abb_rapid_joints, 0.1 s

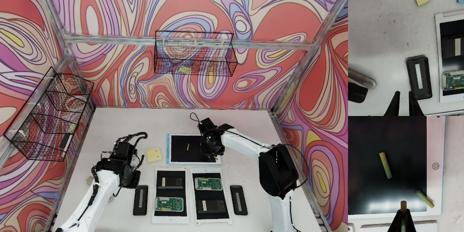R joints 30 123 95 -52 7 34, 404 -102 53, 22 -3 -98, -10 -99 1, 7. L joints -10 71 52 -56 0 1, 240 262 117, 23 -5 -97, -18 -98 0, 11. Camera -87 114 894, 66 -4 -75, -3 -100 3
T_ROB_R: MoveAbsJ [30.1,122.8,95.5,-52.1,7.3,34.4], vmax, fine, tool0;
T_ROB_R: g_MoveTo 6.6;
T_ROB_L: MoveAbsJ [-10.4,70.8,51.5,-56.2,0.0,0.8], vmax, fine, tool0;
T_ROB_L: g_MoveTo 11.0;

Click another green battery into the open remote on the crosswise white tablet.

T_ROB_R: MoveAbsJ [40.9,111.7,83.0,-48.8,9.1,44.9], vmax, fine, tool0;
T_ROB_R: g_MoveTo 0.0;
T_ROB_L: g_MoveTo 11.1;
